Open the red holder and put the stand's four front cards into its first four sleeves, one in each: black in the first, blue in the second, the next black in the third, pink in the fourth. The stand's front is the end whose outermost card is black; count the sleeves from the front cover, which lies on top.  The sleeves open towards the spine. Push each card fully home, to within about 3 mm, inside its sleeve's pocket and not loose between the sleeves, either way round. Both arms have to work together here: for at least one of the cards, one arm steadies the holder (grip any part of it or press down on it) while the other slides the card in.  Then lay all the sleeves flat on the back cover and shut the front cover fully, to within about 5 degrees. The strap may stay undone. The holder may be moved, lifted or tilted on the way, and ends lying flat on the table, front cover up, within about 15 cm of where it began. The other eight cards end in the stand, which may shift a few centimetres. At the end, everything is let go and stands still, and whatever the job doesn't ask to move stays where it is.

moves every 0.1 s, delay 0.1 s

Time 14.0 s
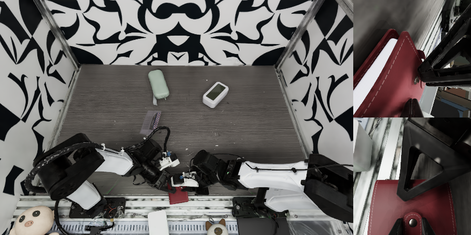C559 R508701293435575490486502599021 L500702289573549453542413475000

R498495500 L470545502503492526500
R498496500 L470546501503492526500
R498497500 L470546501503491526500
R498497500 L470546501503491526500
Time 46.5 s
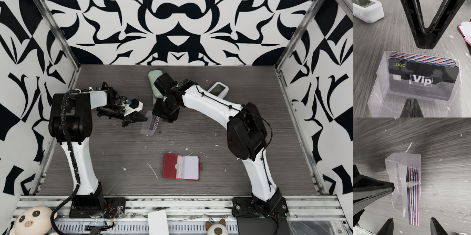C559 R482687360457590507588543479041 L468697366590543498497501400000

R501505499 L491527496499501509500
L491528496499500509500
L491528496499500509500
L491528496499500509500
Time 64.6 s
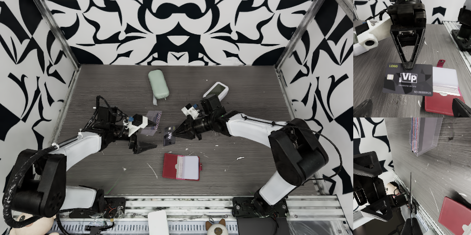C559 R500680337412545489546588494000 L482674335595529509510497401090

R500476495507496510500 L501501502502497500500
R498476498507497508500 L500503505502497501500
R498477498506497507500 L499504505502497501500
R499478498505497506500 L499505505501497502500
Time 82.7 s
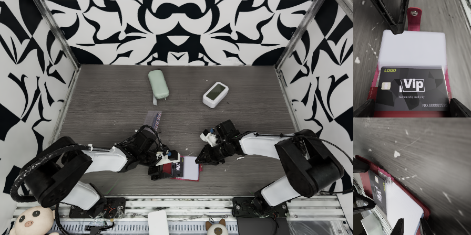C559 R525706318431571487571570509018 L498705314574567499499500400084

R502510494496500497500 L501498500
R501510495497500497500 L501498501
R501509494497500497500 L502498501
R501509495497500497500 L502498501
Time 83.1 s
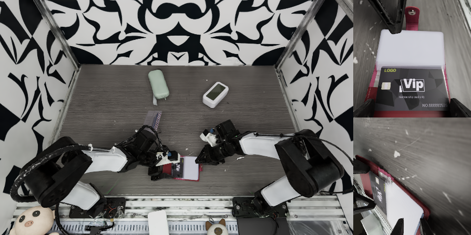C559 R525706318431571487571570509018 L498705314574567498498500400084

R502510494497500497500 L501498501
R501510495497500497500 L501498501
R501510495497500497500 L501499501
R501509495497500497500 L501499501
R502510494497500497500
R501510495497500497500
R501510495497500497500 L499499504501499500500
R501510494497500497500 L498499506501498500500
R502510495497500497500 L497498509501497500500
R502510494496500497500 L496498511500496500500
R502510494496500497500 L496498513501496500500
R501509495497500497500 L497498510501497500500
R501510495497500497500 L498499506
R502510494497500497500 L498499505
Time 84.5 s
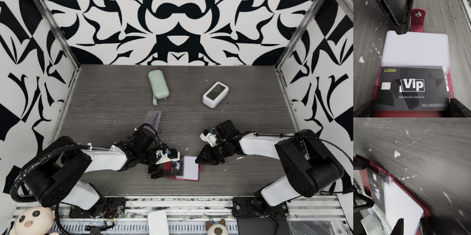C559 R525706318431571487571570509018 L498704315574567499499500400084

R502510495497500497500 L498499505
R502510495497500497500 L498499505
R502510495497500497500 L498499505
R501509495497500497500 L499499504
R502510495497500496500 L499499503
R502510495497500496500 L500499502
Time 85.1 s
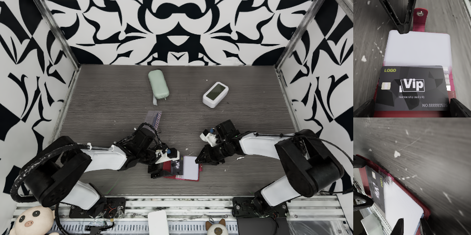C559 R525706318431571487571570509018 L498704316575567500500500400084

R502510495497500497500
R502510495497500497500
R502510495497500497500
R502510494497500496500 L501500500
R502510495497500496500 L502500499500501500500
R502509495497500497500 L503500498
R502509495497500497500 L505500496
R502510494497500497500 L506500496
R502510494497500496500 L506500496500502500500
R502510495497500496500 L506500497
R502510495497500497500 L505500497
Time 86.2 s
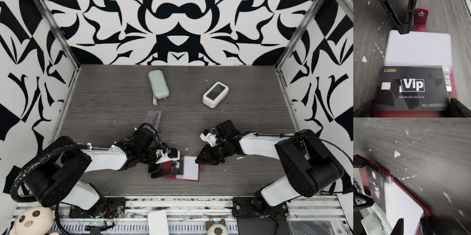C559 R525706318431571487571570509018 L498704316574567501500501400084

R502510495497500497500 L504501496
R502510495497500496500 L504502496
R502510495497500496500 L504502496
R502510495497500497500 L503502496
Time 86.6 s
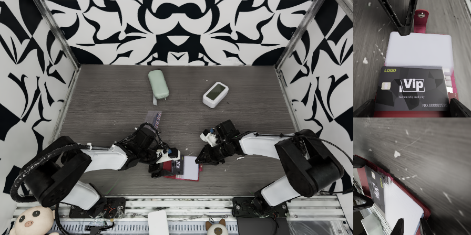C559 R525706318431571487571570509018 L498704316574567501500501400084

R502509495497500497500 L502501496
R502510495497500496500 L502500496
R502510495497500496500 L502500496
R502510495497500496500 L502500497
R502510495497500497500 L499500497
R502510495497500496500 L496500497
R502510495497500496500 L494500500499500499500
R502510494497500496500 L492500502499499499500
R502510495497500497500 L491501504499498499500
R502510494497500496500 L491501503
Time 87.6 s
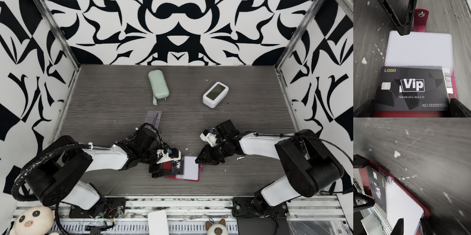C559 R525706318431571487571570509018 L498704316574567500500501400084

R502510495497500496500 L492501503
R502510495497500496500 L493501502
R502510494497500496500 L493501501
R502510495497500496500 L494500502
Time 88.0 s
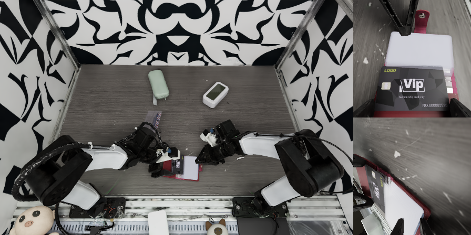C559 R525706318431571487571570509018 L498704317575567500500500400084

R502510495497500497500 L494500502
R502510495497500497500 L494500502
R502510495497500496500 L494500502
R502510494497500496500 L494500502
R502510495497500496500 L494501501
R502510495497500496500 L495501501
R502510495497500497500 L496501499
R502510495497500496500 L497502498
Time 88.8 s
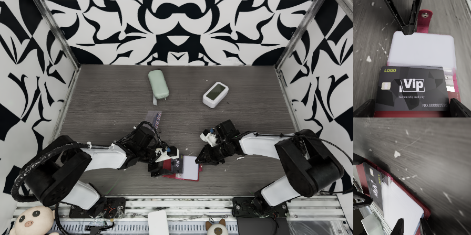C559 R525706318431571487571570509018 L497703317575566501501501400084

R502510494497500496500 L497502498
R502510495497500496500 L498502499
R502510495497500496500 L499502499
R502510495497500496500
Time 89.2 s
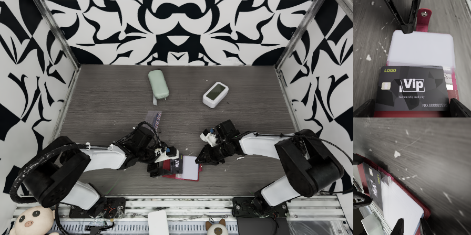C559 R525706318431571487571570509018 L497703317575566501501501400084

R502510495497500496500
R502510495497500496500
R502510495497500496500
R502510495497500496500
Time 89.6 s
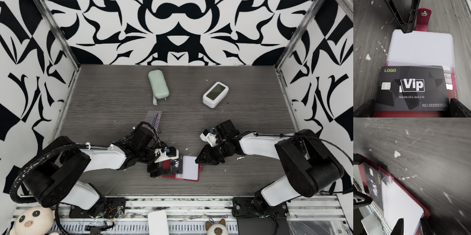C559 R525706318431571487571570509018 L497704317575566501501501400084

R502510495497500496500
R502510495497500496500
R502510495497500496500 L499501501500499500500
R502510495497500497500 L497501502
R502510495497500496500 L497501503
